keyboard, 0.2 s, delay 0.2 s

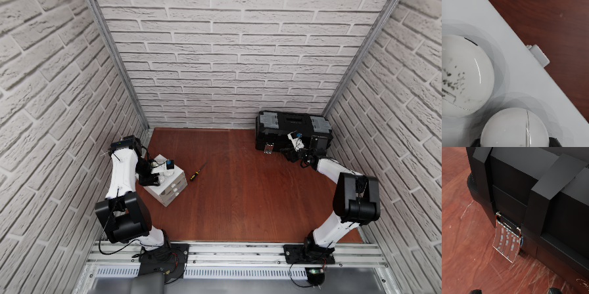R 359 738 588, -48 52 71, 84 2 55, 43. L -272 710 382, 23 97 7, 23 1 -97, 40. Camera 877, 1 78 63, 100 -2 0

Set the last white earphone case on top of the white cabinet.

L> d1 x40
